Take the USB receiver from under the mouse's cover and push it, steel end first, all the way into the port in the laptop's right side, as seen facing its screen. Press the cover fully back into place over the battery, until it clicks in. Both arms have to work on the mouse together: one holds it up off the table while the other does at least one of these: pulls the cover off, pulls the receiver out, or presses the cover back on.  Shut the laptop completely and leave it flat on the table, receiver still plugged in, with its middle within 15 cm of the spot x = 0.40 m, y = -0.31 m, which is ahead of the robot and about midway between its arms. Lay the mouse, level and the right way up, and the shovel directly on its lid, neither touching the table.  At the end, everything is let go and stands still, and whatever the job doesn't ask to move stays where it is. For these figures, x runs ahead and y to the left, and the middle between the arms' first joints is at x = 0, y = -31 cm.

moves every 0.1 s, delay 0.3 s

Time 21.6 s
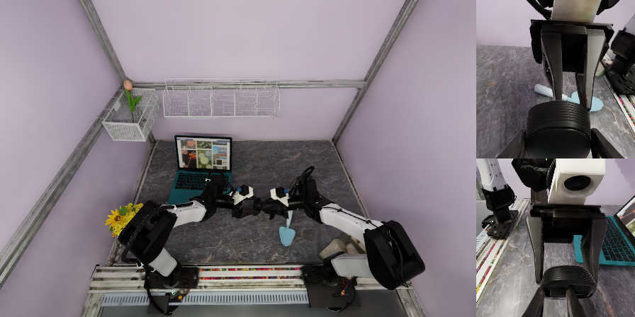C551 R523685340404527499499500600023 L520689341596528500501496400058

R499496502
R499496502
R499496502
R499497502
R499497502
R499497501
R500497501
R500498500
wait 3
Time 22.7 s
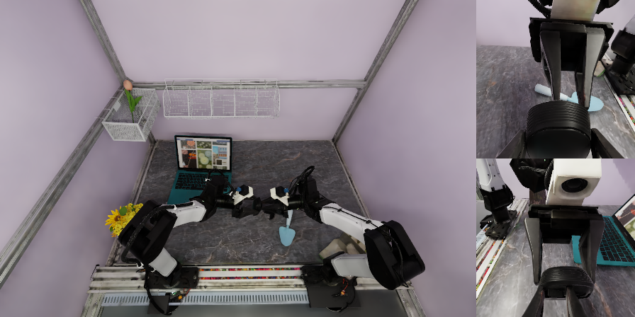C551 R523685341404527500500499600023 L520689342596528501502496400058

R500499499501499501477
R500499499501499501477
R500499499500499501488
R500499499500499501488
R500499499500499501488
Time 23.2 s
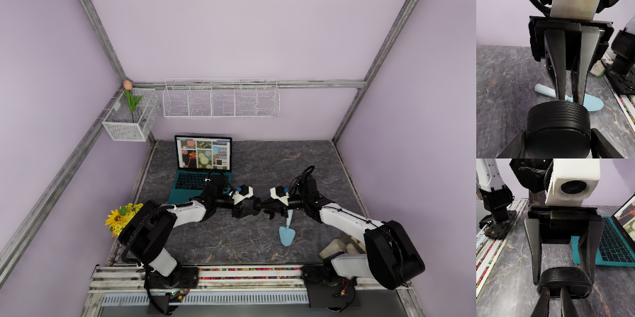C551 R523684341404527500500499600013 L519689342596528501502496400058

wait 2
R505501499
R510502499
R520505498
R529509498
R523517513498498497490 L502503501500501505490
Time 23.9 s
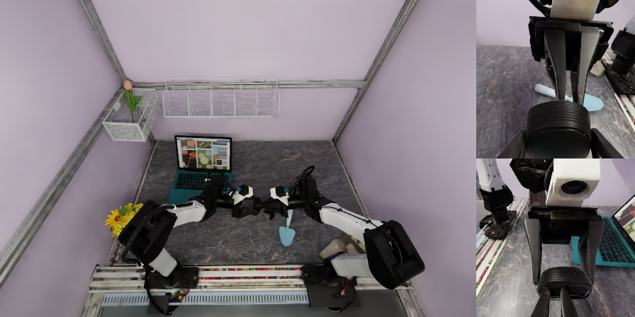C551 R523684341404527500499498600013 L519689342596527501502496400058

R511523527498496495490 L504505501501502510490
R493531542497494492490 L508506504503503517490
R484537547496494490490 L513506505506505523490
R479537551496495490490 L515513504506507530490
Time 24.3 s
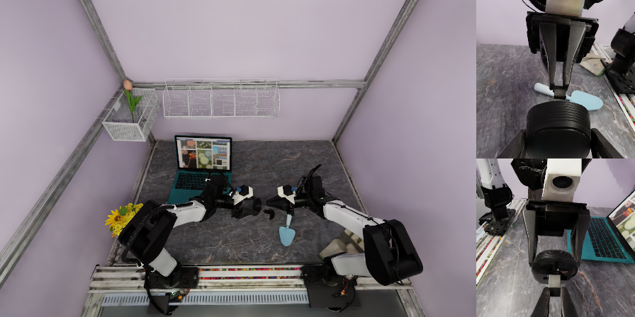C551 R529685345403525500499496600013 L519690341595530500502495400058

R477537553497495488490 L513523502505508537490
R476539552496495487490 L509531500504508542490
R477541552495496486490 L505535499504508545490
R479543547493496485490 L501536498505508546490
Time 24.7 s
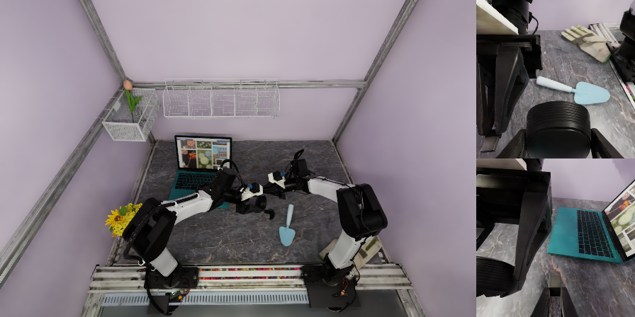C551 R523693365405530494492495600013 L525690344588548498497501400058

R481544543492497484490 L499535498505508546490
R487540530491497485490 L497534498505508546490
R492536519490498486490 L496532499505507546490
R500530502489499488490 L493529499505507543490
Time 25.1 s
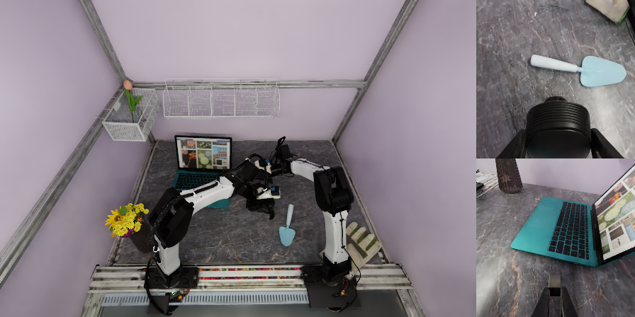C551 R513700388407536490486491599013 L532698346562578495487503401058

R505525492489500490490 L486520497503504532490
R507522486489500491490 L479510495501502521490
R506520488491500492490 L478501495500500513490
R506519489492500492490 L486495497500500507490
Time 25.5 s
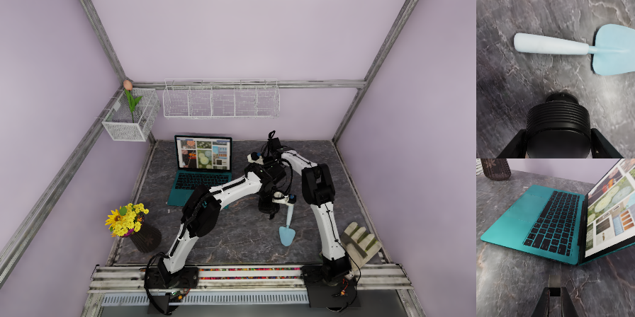C551 R508705398410541488483492598013 L538708348527596496478503402058

R505519490493501492490 L492494499500501504490
R505517491493501493490 L495494500
R503513493495500495490 L498494500
R502510494495500497490 L499497500
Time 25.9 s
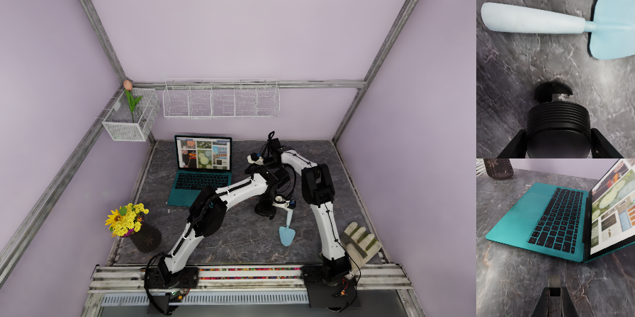C551 R509707397411543486482495598013 L533710346514599496477499403058

R502506496497500499490
hold
R500497500
R500497500
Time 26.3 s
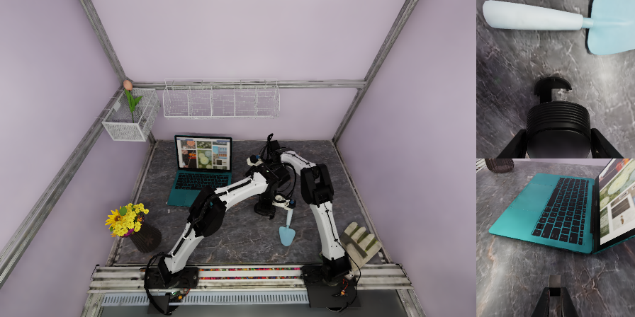C551 R510711395413547484483501598013 L533709346513599496476499403058

R500497500
R500497500
R499496501
R499495501
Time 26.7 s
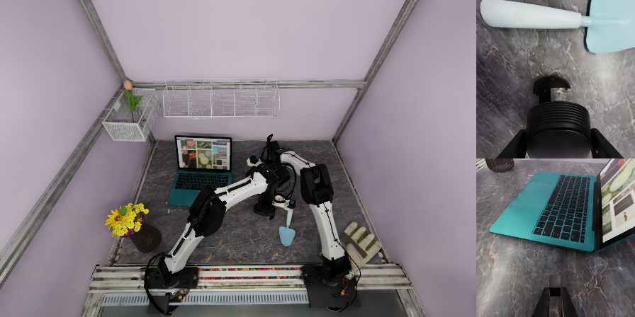C551 R510711395413547483483502598013 L532709346512599496476499403058

R499495502
R499495501
R499495501
R500496500
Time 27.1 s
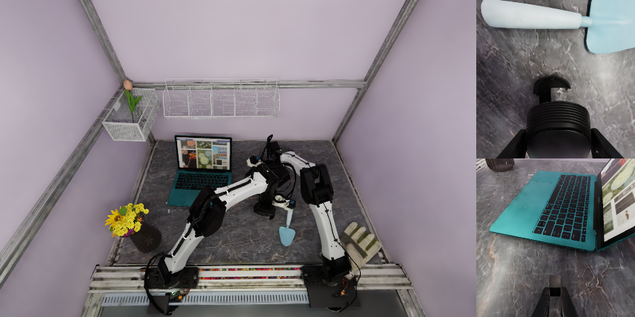C551 R510712394413547483483503598013 L532709346512599496476499403058

R500496500
R500496500
R500496500
R500496500
R500496500
R507496500
R514497499
R525497498 L502504500501500504490
R534497498 L504507501502501508490
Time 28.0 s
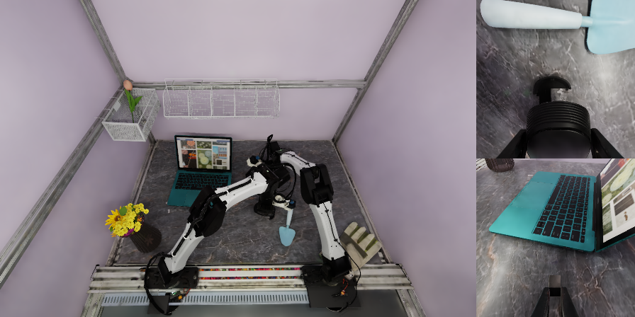C551 R510712395413547484482502598013 L532709346512599496476499403058

R536495499 L504510502502502512490
R532495498 L500512498502502516490
R519494495 L495509494500502514490
R508494494 L490504492500501511490
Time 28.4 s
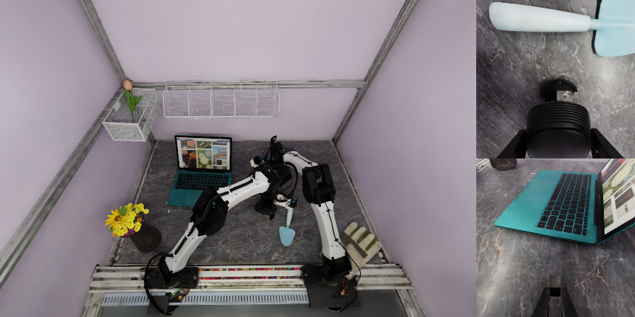C551 R516712394413546484483502598013 L535710349511599498475500403058

R502494494 L486500493499499508490
R500494495 L489498495500499505490
R500494496 L492498496500499504490
R500495496 L493498497500499503490
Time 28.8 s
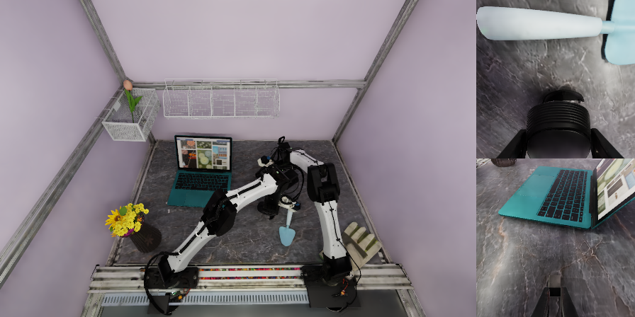C551 R523712395413546485484501599013 L537713349502600499473500404058

R500495497 L494498497
R500497498 L496498497
L497498497
L498498497
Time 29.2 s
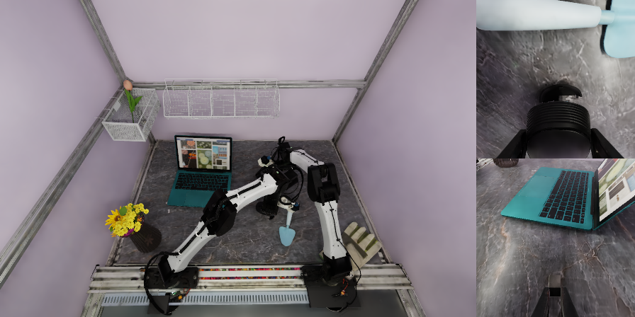C551 R523711395413546484483501599013 L535713348499600499473499404058

L500497498
L501495499
L502494500
L501494501
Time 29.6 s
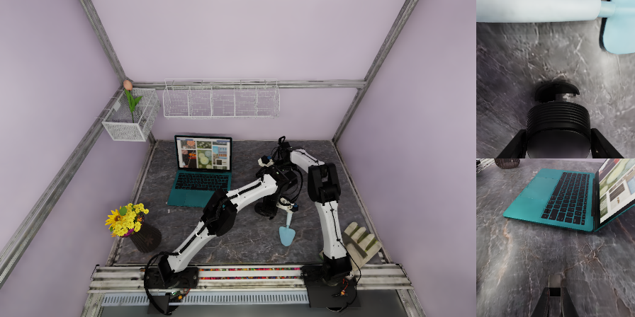C551 R523711394413546484482501598013 L534714348497600498474497404058

L501494501
L501494501
L501496501
hold
hold
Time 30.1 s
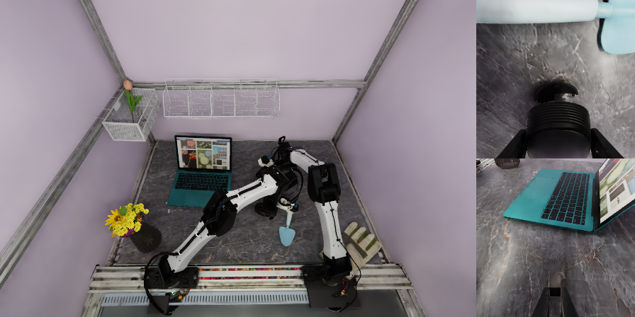C551 R523711394413546484482501598013 L534713347498600498474498404058

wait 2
L501507499
L501514498499499501490
L501518498
L502519499
L502519499
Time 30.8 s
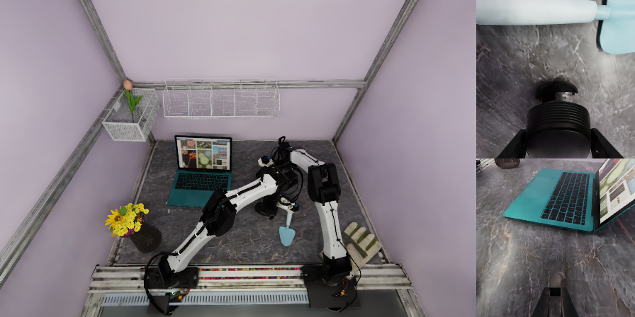C551 R523711394413546484482501598013 L534713347498600499474498404058

L502519500
L503516500
L504515501
L503515500
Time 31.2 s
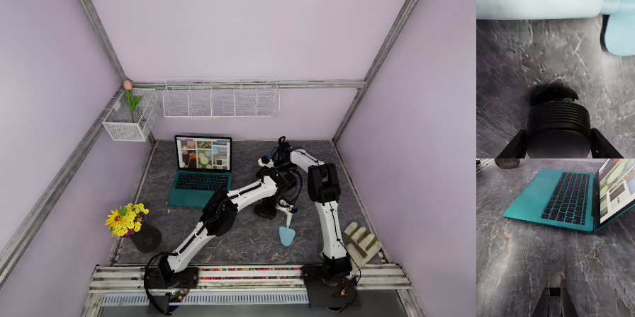C551 R523711394413546484482501598013 L533717347497600498474497403058

L503517500
L502525499
L501532499
L501540499
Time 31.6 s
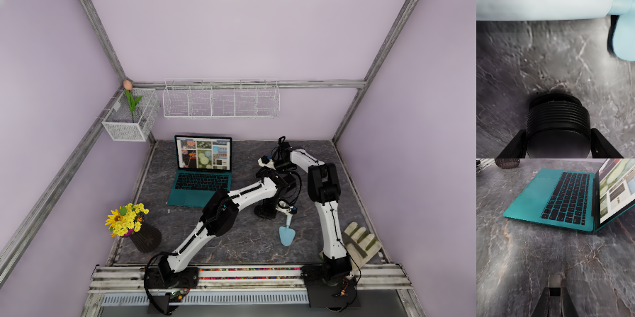C551 R523711394413546484482501598013 L534720347498600498474498403058

L500549498
L500558498
L500567498498500503490
L500567498497500503490
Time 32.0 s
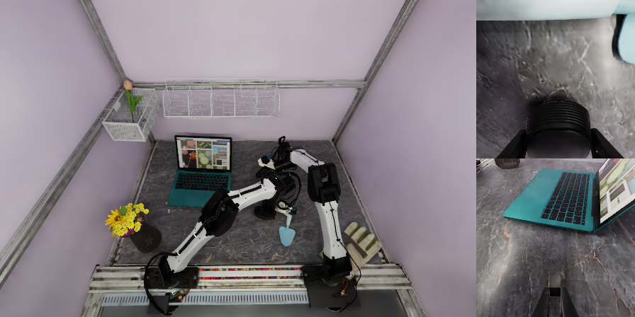C551 R523711394413546484482501598013 L534721347499600499474499403058

L500566498497500504490
L500566498497500504490
L500566498497500504490
L500566498497500504490
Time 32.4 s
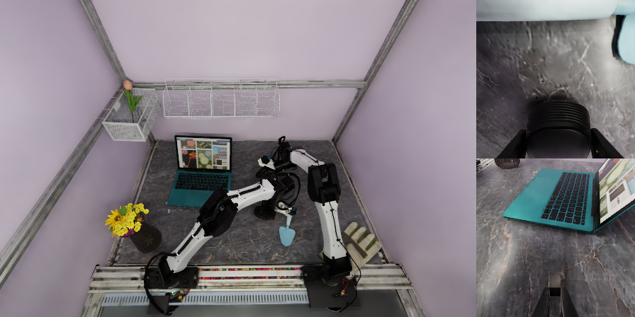C551 R523711394413546484482501598013 L534721347501600501474501403058

L500566498497500505490
L500555498497500505490
L499545498496500505490
L500528499497500505490
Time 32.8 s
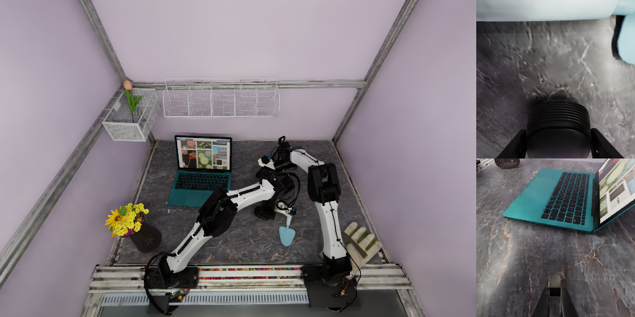C551 R523711394413546484482501598013 L534721347502600501474501403058

L500510499497500505490
L500493499497500505490
L499476498497500504490
L497471497497500504490
L495476495496500505490
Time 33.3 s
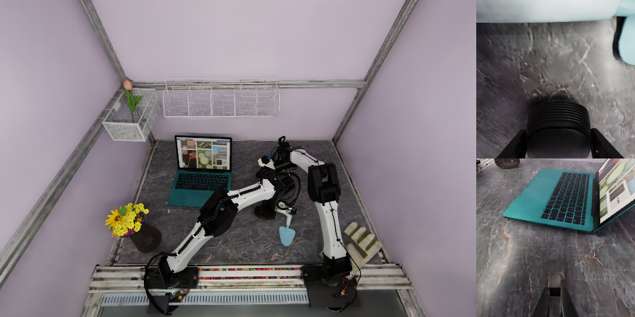C551 R523711394413546484482501598013 L534721347501600501474501403058

L492493493496500506490
L492507493495500507490
L493519493495500507490
L496519495496500505490
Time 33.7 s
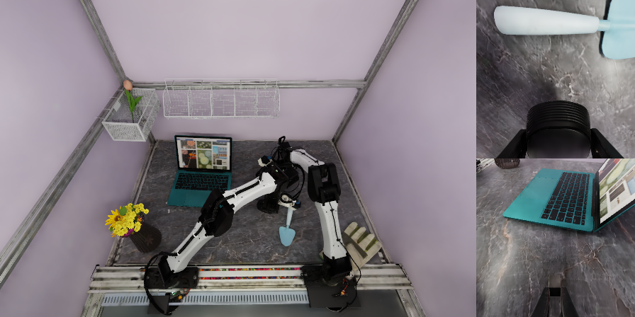C551 R523711394413546484482501598013 L536707349504600502474503403058

L500519497497500504490
L500519498497500504490
L500518498497500503490
L500512499
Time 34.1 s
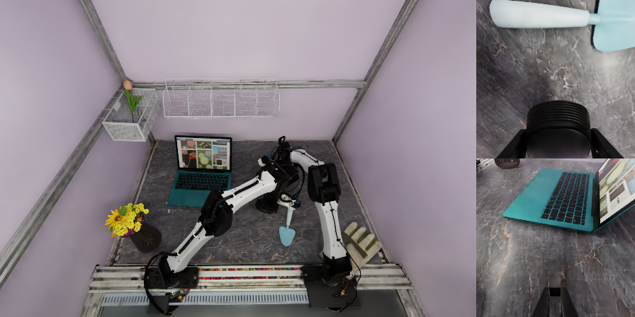C551 R523711394413546484482501598013 L534705348501600501474501403058

L501502500
L502498500
L502498500
L502498500
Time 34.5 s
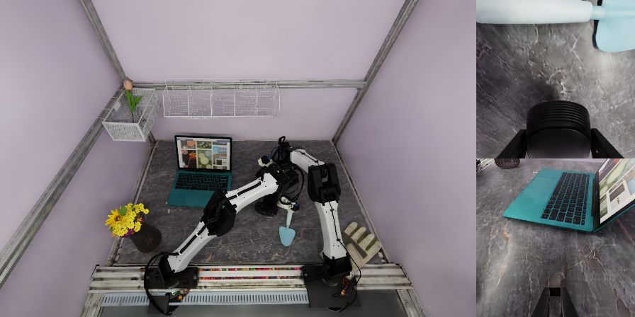C551 R523711394413546484482501598013 L534711347497600498474497403058

L501498500
L501498500
L501498501
L501498501
L501498501
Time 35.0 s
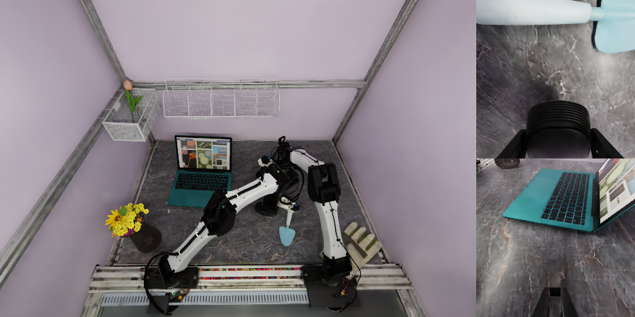C551 R523711394413546484482501598013 L534711347497600498474497403058

L501498501
L501498501
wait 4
R490502501 L489497503
R481505501 L478494506
R464510502 L457488510
R452514502 L443477516
R451522504 L431470524503501497490
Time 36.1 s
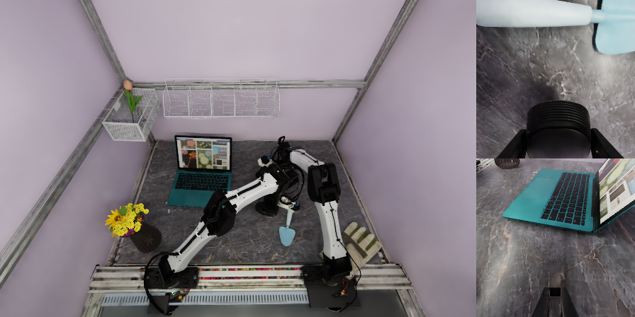C551 R522710394413546484482501598013 L534711347497600497474497403058

R455530506498502498490 L428469527504502496490
R469534509498503497490 L426479524504504497490
R479532512499504497490 L425488521503506499490
R491521513501504497490 L424499519502507500490
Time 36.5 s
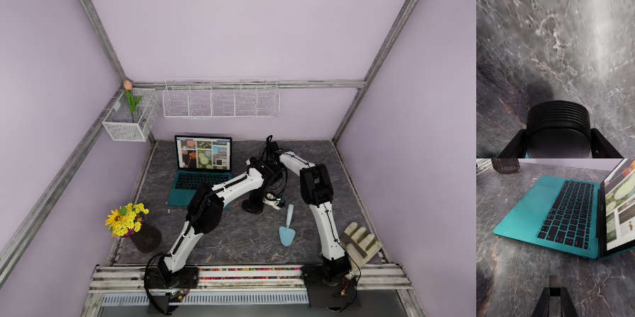C551 R506712393413545481479499598013 L516707350496600495477494403058

R497513512501504498490 L424504520502507500490
R500508510502504498490 L424510520502507500490
R501508508501503498490 L425514519502507500490
R502509506501502497490 L430516518503508500490
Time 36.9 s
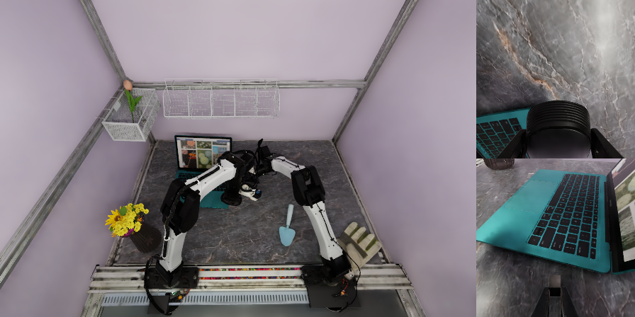C551 R499719393413545481479502598013 L492704357498600496478495403058

R502509505500502497490 L434516516503508500490
R502508504500502498490 L454519511503508500490
R502507503 L471521506503508501490
R502506502 L486523502503507501490
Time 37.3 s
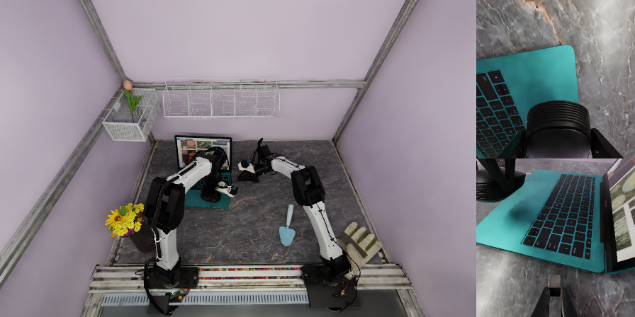C551 R499719394413545482480501598013 L468709363499600495478495403058

R502505501 L494525499502506501490
R501504500 L495527499501504501490
L496530498500503501490
L495532497499502502490
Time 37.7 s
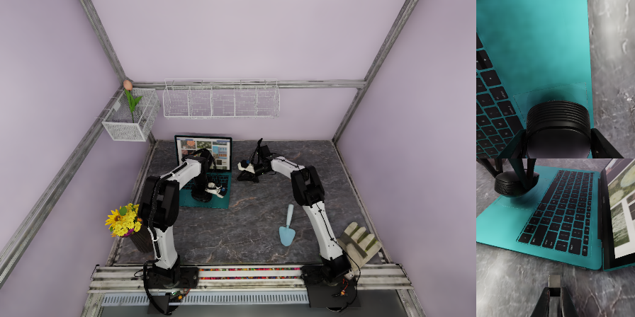C551 R499720395413547484482501598013 L458715366499600497474497403058

L495535495498502502490
L494534493497502502490
L494534493497502502490
L494534493497502502490
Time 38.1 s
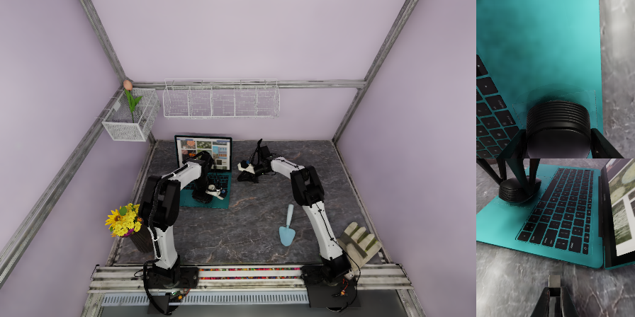C551 R499721395413547484482501598013 L459719367500600500473500404058

L495534493496502502490
L495534493496502502490
L495534493496502502490
L495534493496502502490
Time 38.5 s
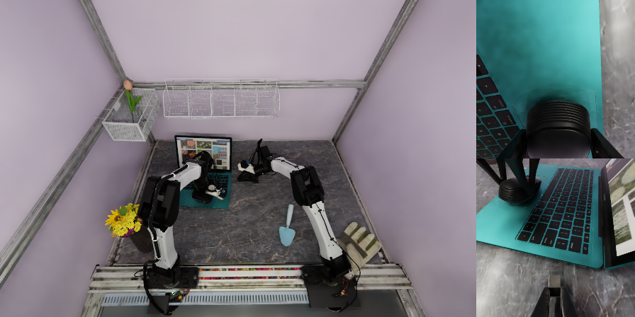C551 R499721395413547484482501598013 L459719367500600501473501404058

L495534493496502502490
R497502499501500500490 L495534493496502502490
R495505499 L495534493496502502490
R493506500502500501490 L495534493496502502490
R493504501 L495534493496502502490
R491505500 L495534493496502502490
R489505499 L495534493496502502490
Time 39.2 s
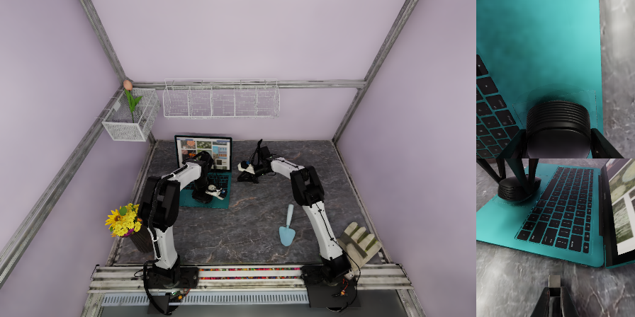C551 R499722395413547484482501598013 L459719367500600501473501404058

R487505498 L495534493496502502490
R489503499 L495534493496502502490
R492500501 L495534493496502502490
R495499502 L495534493496502502490
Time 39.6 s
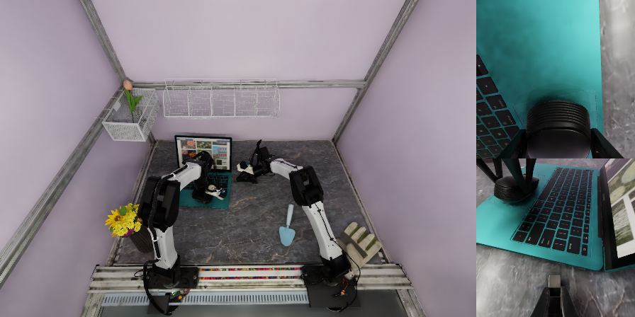C551 R497723395413546484482500598013 L459719367500600501473501404058

R496498503 L495534493496502502490
R496498503 L495534493496502502490
R497498503 L495534493496502502490
R497499503 L495534493496502502490
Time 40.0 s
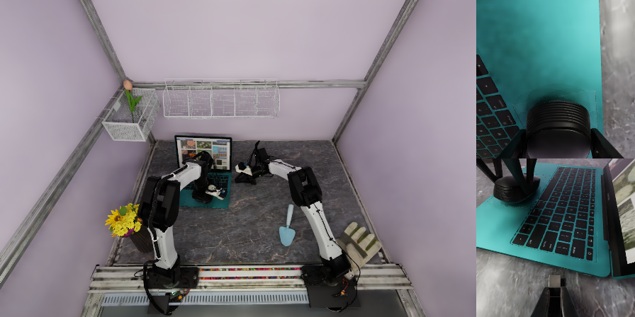C551 R496724395413546484482501598013 L459719367500600501473501404058

R497498502 L495534493496502502490
R498498501 L495534493496502502490
L496534493496502502490
L495534493496502502490
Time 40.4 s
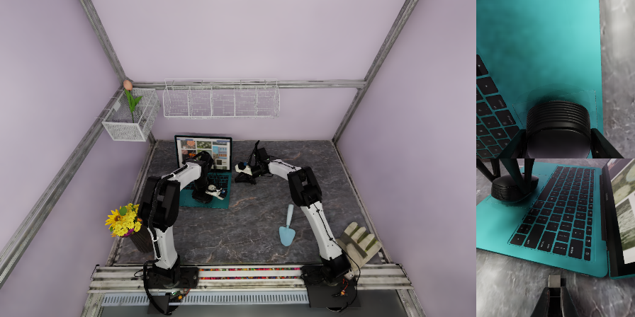C551 R495724395413546484482500598013 L459719367500600501473501404058

L495534493496502502490
L495534493496502502490
R498499501 L495534493496502502490
R494498501 L495534493496502502490
R492498500 L495534493496502502490
R492500499 L495534493496502502490
R493502499 L495534493496502502490
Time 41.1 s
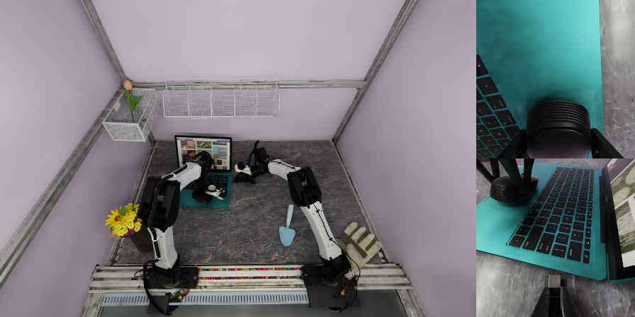C551 R495723396413546485482499598013 L459719367500600501473501404058

R493502499 L495534493496502502490
R494502498 L495534493496502502490
R494501498 L495534493496502502490
R495501497 L495534493496502502490
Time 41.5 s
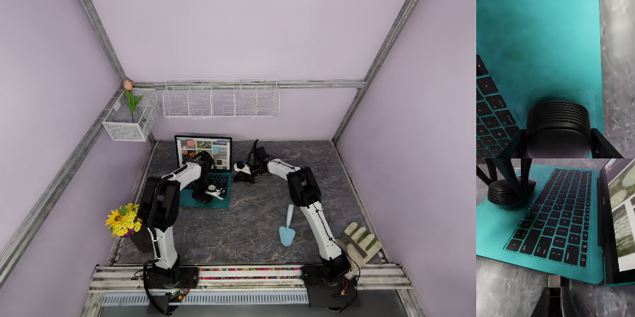C551 R494723396413547485483500599013 L459719367500600501473501404058

R495501497 L495534493496502502490
R495502497 L496534493496502502490
R495503497 L495534493496502502490
R495504497 L495534493496502502490
R495505498 L495534493496502502490
R495505498 L495534493496502502490
R496504498 L495534493496502502490
R496502499 L495534493496502502490
R497501500 L495534493496502502490
R500502502 L495534493496502502490
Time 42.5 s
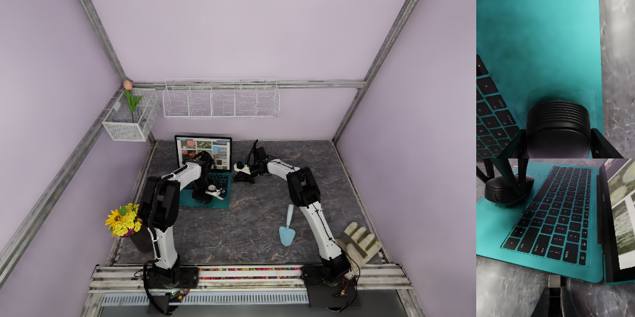C551 R494724396413547485483500599013 L459719367500600501473501404058

R500502504 L495534493496502502490
R500501505 L495534493496502502490
R501501506 L495534493496502502490
R501500508 L495534493496502502490
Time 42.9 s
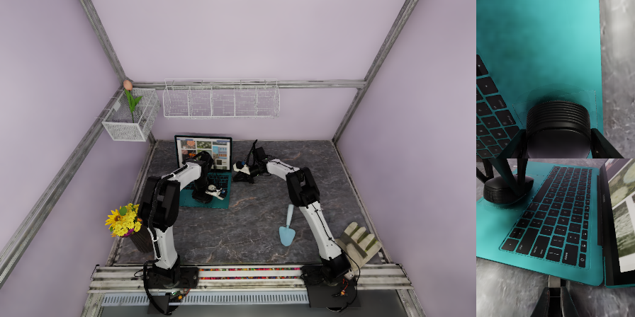C551 R493724397413547485483501599013 L459719367500600501473501404058

R502500509504500501490 L495534493496502502490
R502500509504500501490 L495534493496502502490
R503500509505500501490 L495534493496502502490
R503500509505500501490 L495534493496502502490
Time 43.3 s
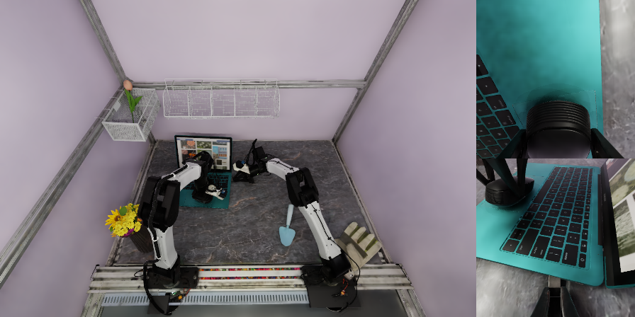C551 R493724397413547483482504598013 L459719367500600501473501404058

R503500509505501501490 L495534493496502502490
R503500509505501502490 L495534493496502502490
R504500508505501502490 L495534493496502502490
R503500508505501501490 L495534493496502502490
